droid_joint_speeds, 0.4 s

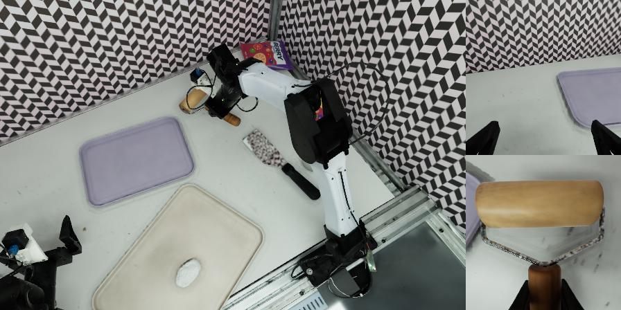R joints 5 125 99 -40 -11 -19, 513 -225 51, 37 21 -90, 45 -89 -3, 27. L joints 3 90 13 69 16 3, 368 282 113, 96 -22 -15, -22 -98 -2, 93. Camera -3 -5 804, 42 -23 -88, -48 -87 -1

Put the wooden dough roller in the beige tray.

[0.19, -0.44, -0.65, 0.21, 0.02, 0.04, 0.89, 0.00, 0.00, 0.00, 0.00, 0.00, 0.00, 0.00]
